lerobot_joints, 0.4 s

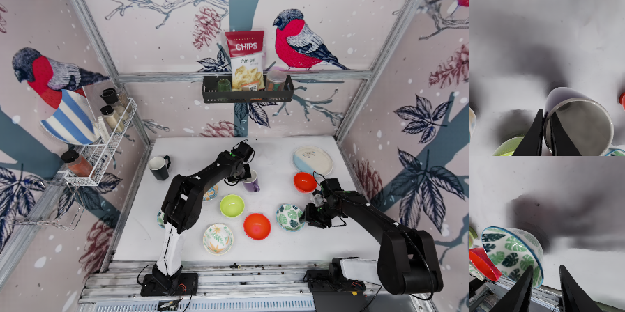R joints 1 75 40 -48 -20 20, 210 -238 57, 9 37 -92, -27 -88 -38, 36. L joints -34 122 100 -46 -3 -41, 415 27 90, 34 -17 -93, 8 -97 21, 8. Camera -120 65 881, 65 -1 -76, -2 -100 -1
{"right_j1.pos": 1.3, "right_j2.pos": 75.2, "right_j3.pos": 39.6, "right_j4.pos": -47.9, "right_j5.pos": -20.1, "right_j6.pos": 19.5, "right_grip.pos": 41, "left_j1.pos": -33.9, "left_j2.pos": 121.7, "left_j3.pos": 99.9, "left_j4.pos": -45.9, "left_j5.pos": -2.7, "left_j6.pos": -41.1, "left_grip.pos": 9}

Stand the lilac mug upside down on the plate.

{"right_j1.pos": -1.1, "right_j2.pos": 82.9, "right_j3.pos": 58.7, "right_j4.pos": -64.4, "right_j5.pos": -28.4, "right_j6.pos": 20.1, "right_grip.pos": 41, "left_j1.pos": -33.2, "left_j2.pos": 112.2, "left_j3.pos": 86.5, "left_j4.pos": -29.3, "left_j5.pos": 6.0, "left_j6.pos": -51.4, "left_grip.pos": 1}
